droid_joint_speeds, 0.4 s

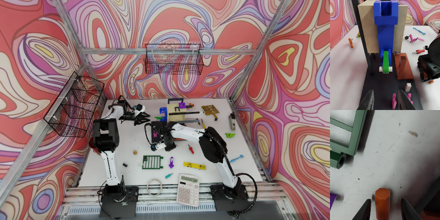R joints 52 128 97 -58 0 -59, 267 31 22, 1 2 -100, 94 35 2, 38. L joints 3 121 92 -59 74 88, 413 160 163, 6 -96 -28, -100 -6 -1, 31. Camera -123 65 890, 64 -2 -77, -2 -100 1

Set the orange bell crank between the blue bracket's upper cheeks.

[0.00, 0.00, 0.00, 0.00, 0.00, 0.00, 0.57, 0.00, 0.00, 0.00, 0.00, 0.00, 0.00, 0.65]
